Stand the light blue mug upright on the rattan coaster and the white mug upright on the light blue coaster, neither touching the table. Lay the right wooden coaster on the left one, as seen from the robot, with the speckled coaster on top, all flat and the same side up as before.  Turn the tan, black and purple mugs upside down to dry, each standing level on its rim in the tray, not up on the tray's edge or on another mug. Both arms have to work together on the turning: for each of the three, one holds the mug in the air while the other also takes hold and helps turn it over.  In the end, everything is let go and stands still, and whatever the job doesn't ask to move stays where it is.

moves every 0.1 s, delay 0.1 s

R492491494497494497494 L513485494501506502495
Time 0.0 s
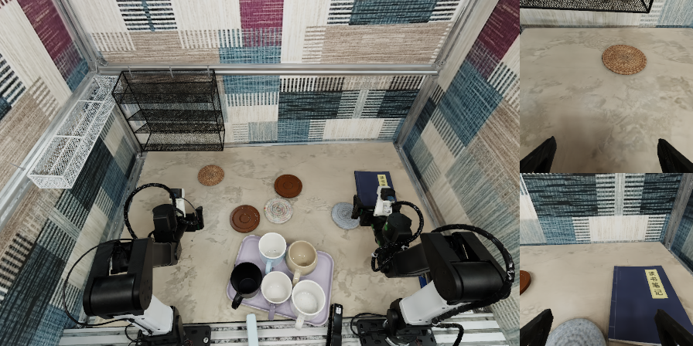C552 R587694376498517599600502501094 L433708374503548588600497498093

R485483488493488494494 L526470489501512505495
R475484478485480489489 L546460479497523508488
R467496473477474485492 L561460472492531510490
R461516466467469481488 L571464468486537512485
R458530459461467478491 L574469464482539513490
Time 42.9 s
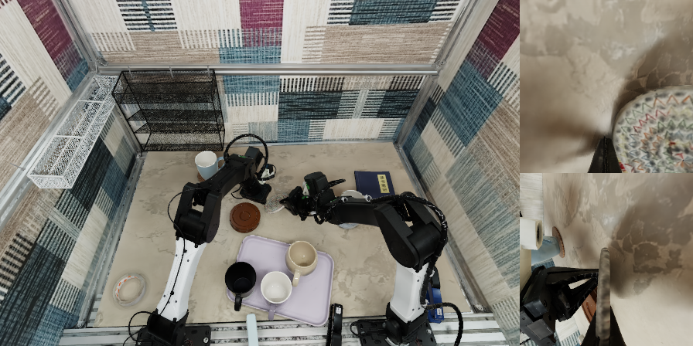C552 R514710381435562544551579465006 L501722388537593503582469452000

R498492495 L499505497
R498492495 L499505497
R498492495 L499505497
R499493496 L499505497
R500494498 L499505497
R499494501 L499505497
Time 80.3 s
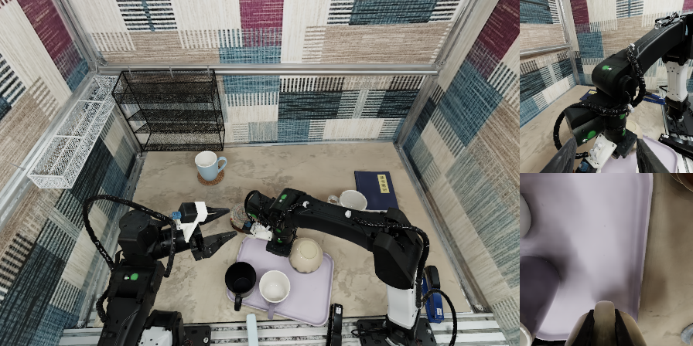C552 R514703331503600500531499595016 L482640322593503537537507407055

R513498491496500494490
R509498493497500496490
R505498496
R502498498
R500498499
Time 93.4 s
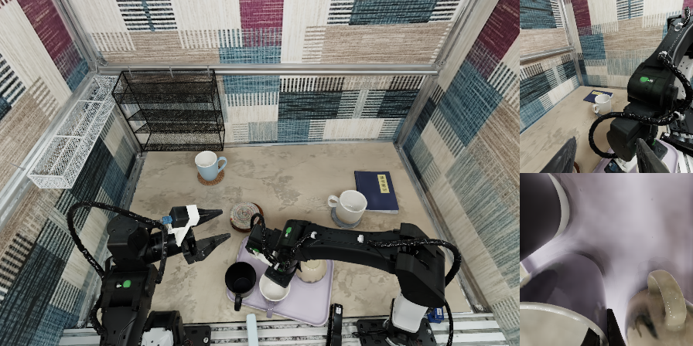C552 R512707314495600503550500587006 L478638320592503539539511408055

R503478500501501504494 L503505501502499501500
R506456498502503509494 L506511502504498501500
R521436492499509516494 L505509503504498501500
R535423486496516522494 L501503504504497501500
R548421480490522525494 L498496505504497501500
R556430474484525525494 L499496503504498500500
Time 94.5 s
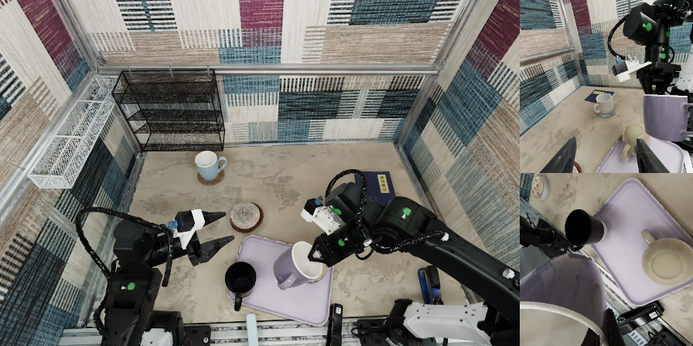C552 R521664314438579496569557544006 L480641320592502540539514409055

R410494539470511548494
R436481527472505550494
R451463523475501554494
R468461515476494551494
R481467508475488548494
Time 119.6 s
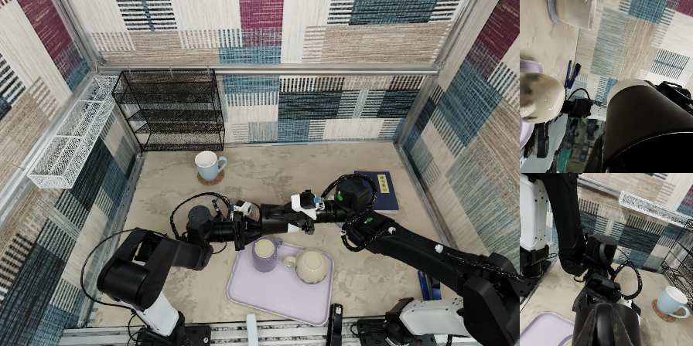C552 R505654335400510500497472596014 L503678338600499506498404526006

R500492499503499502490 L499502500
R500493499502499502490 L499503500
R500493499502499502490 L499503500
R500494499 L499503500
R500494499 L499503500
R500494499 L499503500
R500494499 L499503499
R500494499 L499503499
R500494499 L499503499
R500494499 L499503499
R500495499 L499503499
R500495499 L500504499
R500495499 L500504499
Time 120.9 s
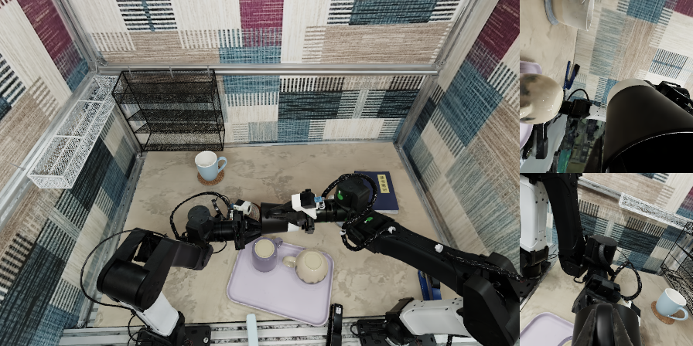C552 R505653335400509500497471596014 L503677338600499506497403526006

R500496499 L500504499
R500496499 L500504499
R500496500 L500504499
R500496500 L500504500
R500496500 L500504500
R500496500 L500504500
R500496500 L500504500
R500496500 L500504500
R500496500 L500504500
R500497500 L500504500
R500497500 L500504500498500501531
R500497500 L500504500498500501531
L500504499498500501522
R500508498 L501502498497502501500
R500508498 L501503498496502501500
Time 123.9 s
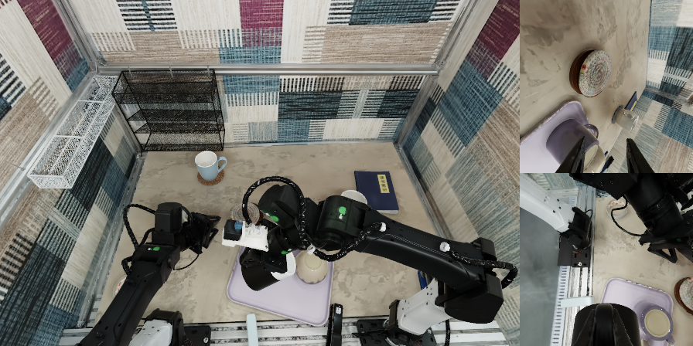C552 R487659305440579493497507600014 L462686348543564563530424557037

R540619510507497436490 L489480514504497516500
R542616511508494438490 L495482512507499509500
R545602509507493445490 L499482510508501504500
R548588507506493450490 L502479511510502501500
R552559503504495459490 L504477513510502500500
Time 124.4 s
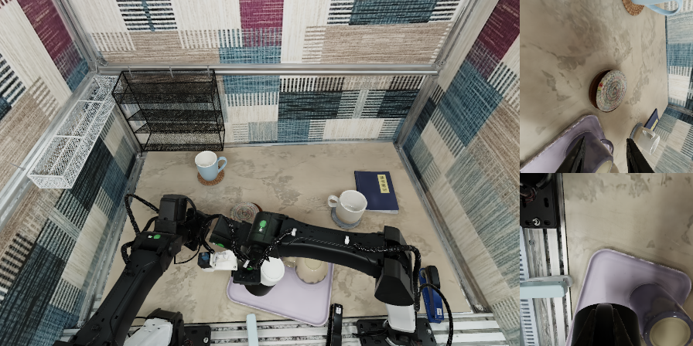C552 R483693308479598498493500600014 L458687348531573560539432562037

R555538500503497466490 L505476514511502499500
R557525498501498469490 L505476513511502499500
R557522498501498470490 L504480511509502498500
R557522497500498470490 L503485508507501499500
R558523497500498470490 L502490505505501499500
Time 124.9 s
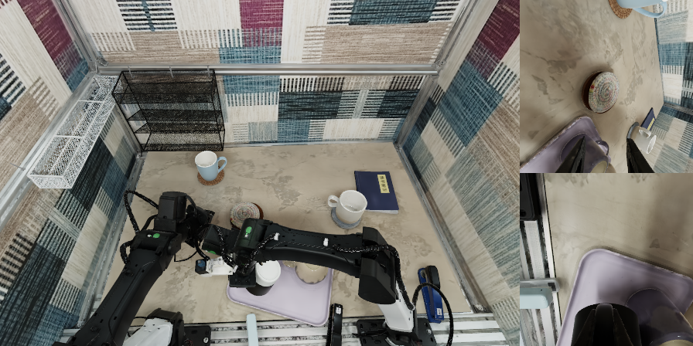C552 R482697309483598501492498600014 L459682350532569565540428557037

R557523495499499471490 L502495502
R553521495498499473490 L501498501
R550517494498500475490
R544512494497500479490 L500502499
R538506493497500483490 L500502499
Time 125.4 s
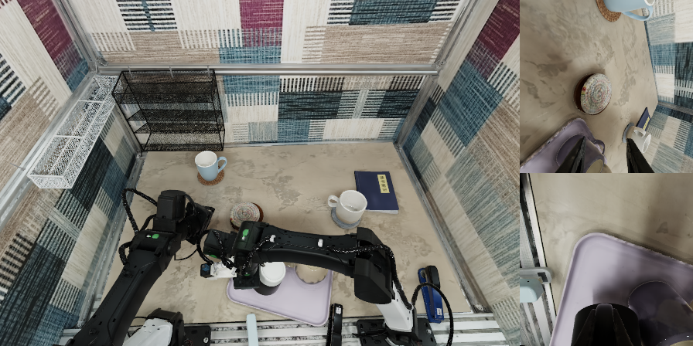C552 R488702310495600503490497599014 L459680351532567567540426554037

R531501493497500486490 L500502499
R525499492496500489490 L500502499
R520498493496500491490 L500502499
R515498494496501494490 L500502499
R511498495497501496490 L500502499
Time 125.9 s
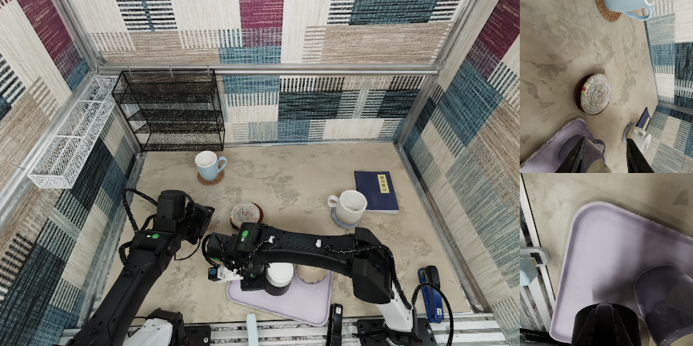C552 R494703309505600502490498599014 L459680351532567567540426554037

R506498497498501498490 L500502499
R503498498 L500502499
R501498499 L500502499
L500502499
L500502499
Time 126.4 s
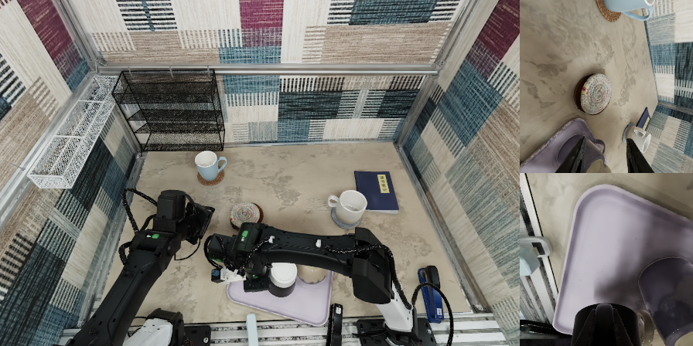C552 R496703309508600501490500599014 L459680351532567567540426554037

R499498500 L500502499
L500502499
L500502499
hold
L500502499
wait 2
R499507501500500500490
R499516501501500499490
R499525501501500498490
R499530502501500497490
R498530503
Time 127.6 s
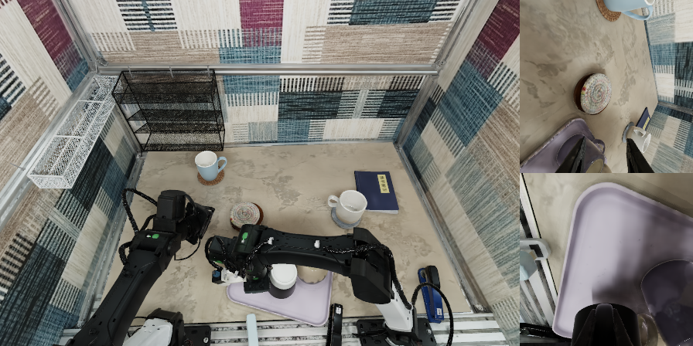C552 R496706308508600500490501600014 L459680351532567567540426554037

R498531503
R499530502
R499527502
R499521502
R499517502
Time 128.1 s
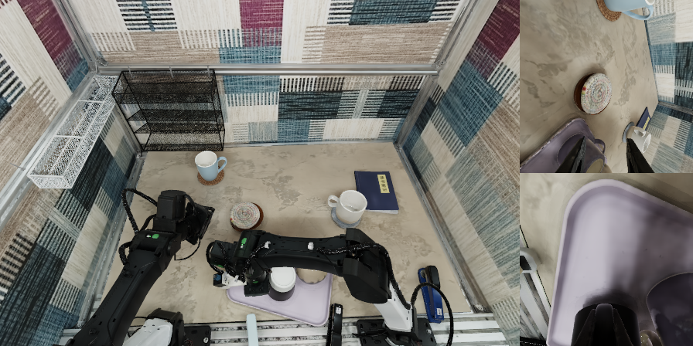C552 R496712308508600500490500600014 L459681351532567567540426554037

R501514502501500497527
R502512501500500497527
R502512501500500496522
R501512501
R499512501
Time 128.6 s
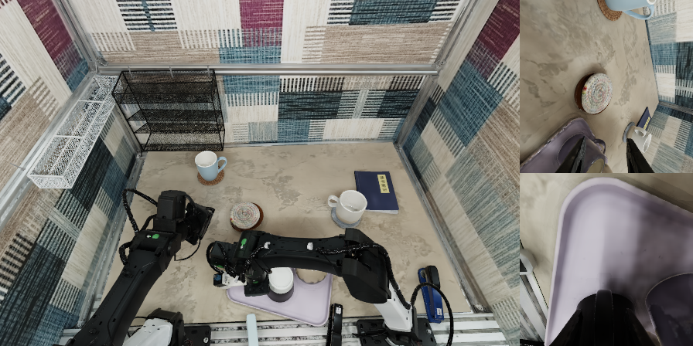C552 R497712309509600501490500600040 L459681351532567567540426555037

R498512501
R497512502
R497512502
R497509502
R497504501
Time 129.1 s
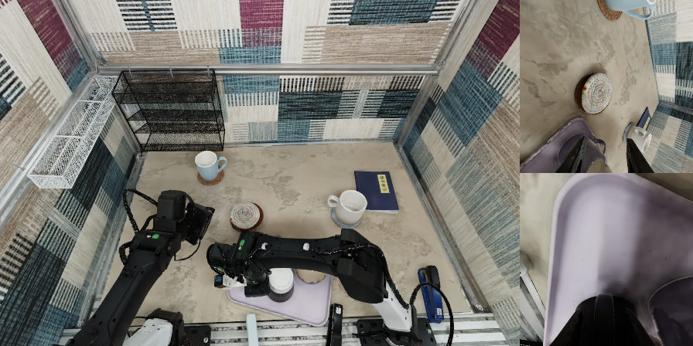C552 R497715309512599501490501600040 L459681351532567567540426555037

R496500501
R497499501
hold
hold
hold
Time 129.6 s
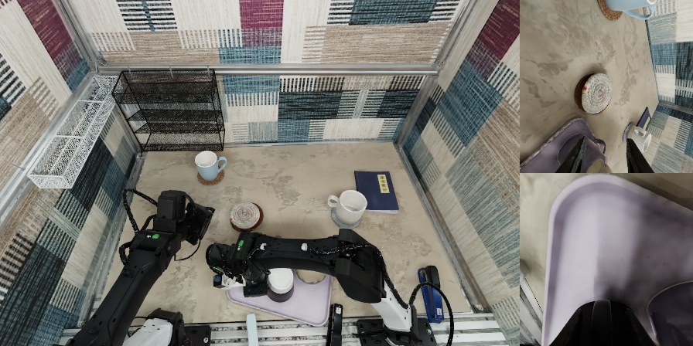C552 R496715309511599501490500600040 L459681351532567567540426555037

hold
R500479500501500503505
R499457500501500505505
R501435500502500506510
R505417499502500506508
R519414502502504507508
R533420505501507506500
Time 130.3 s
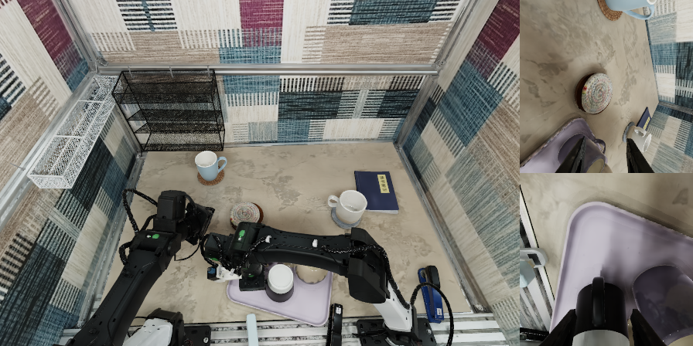C552 R492696310502600504491496600053 L459681351532567567540426555037

R554444518503517512500
R563461532506526520500
R569472541509531525500
R559472546514532531500
R549478548517530530500
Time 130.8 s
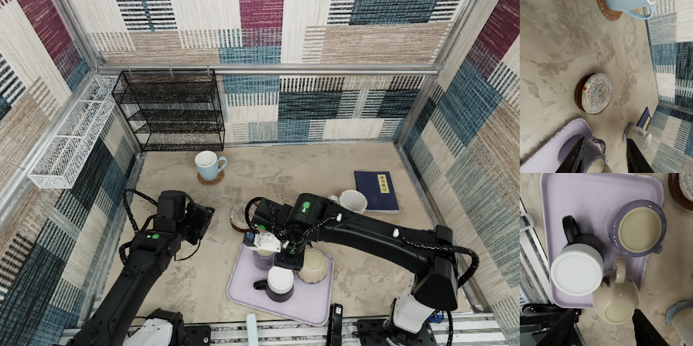C552 R520680322486598513524490597054 L459681351532567567540426555037

R550485548517529526500
R551488549517528523500
R553488550518528521500
R555484547520527520500
R554480543522525519500
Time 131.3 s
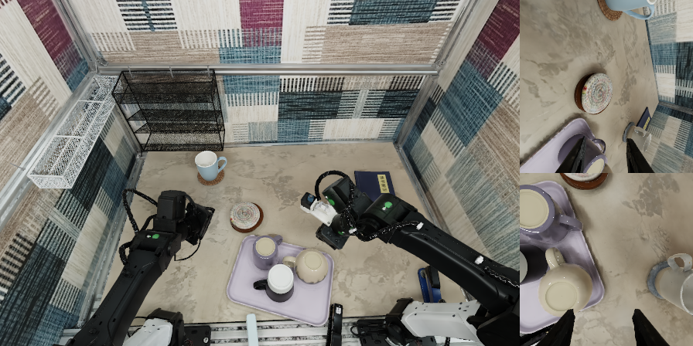C552 R547678340475588541565484574054 L459681351532567567540426555037

R545482533519520515500
R537485526517516511500
R517489517512507507500
R503493509508501505500
R494493505506498504500
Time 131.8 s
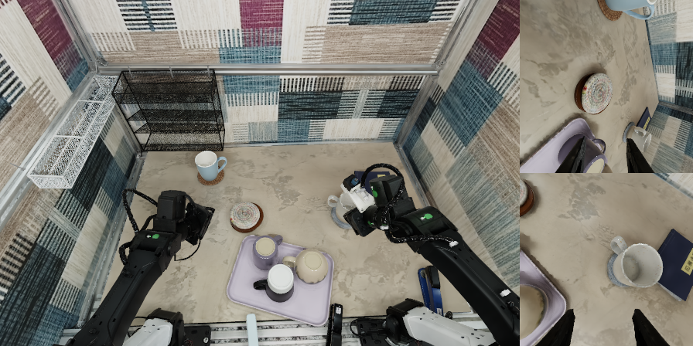C552 R563675350479578559584483552054 L459681351532567567540426555037

R494494503506497503500
R495495503505497503500
R495496502505498503500
R496495502504498502500
R497495502503499501500
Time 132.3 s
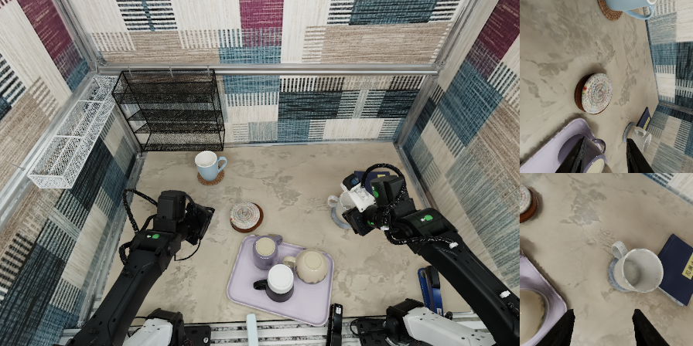C552 R562674350477576561583483553054 L459681351532567567540426555037

R498497501
hold
hold
hold
hold
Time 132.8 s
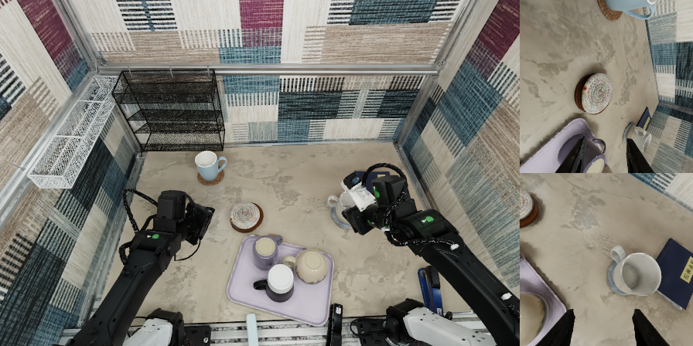C552 R562673351476575562583483553054 L459681351532567567540426555037

hold
hold
hold
hold
hold
hold
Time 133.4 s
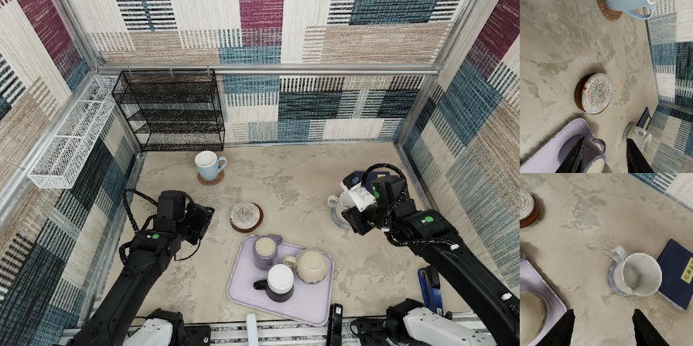C552 R561673351476575562583483553054 L459681351532567567540426555037

hold
hold
hold
hold
hold
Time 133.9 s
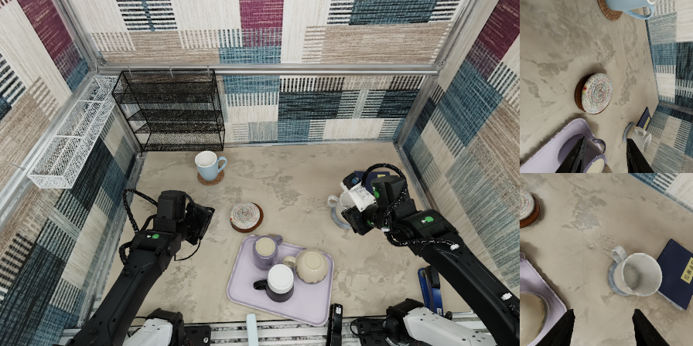C552 R561673351476575562583483553054 L459681351532567567540426555037

done
